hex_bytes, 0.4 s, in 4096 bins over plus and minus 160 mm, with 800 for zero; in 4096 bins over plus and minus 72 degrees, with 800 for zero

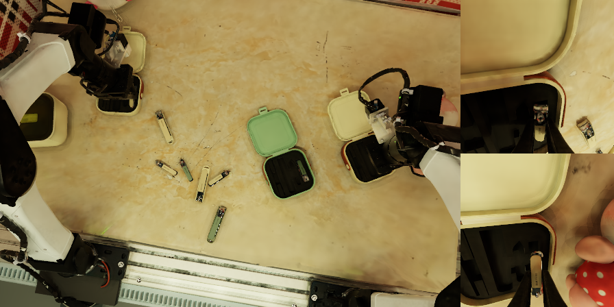R 360 707 128, 24 97 8, 90 -25 35, 11. L -245 726 281, 26 97 -4, 96 -26 -7, 11. Camera 750, 0 98 18, 100 0 0

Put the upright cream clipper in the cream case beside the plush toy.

8087EC879800800800FE98038008107FF7FF7FAFF9
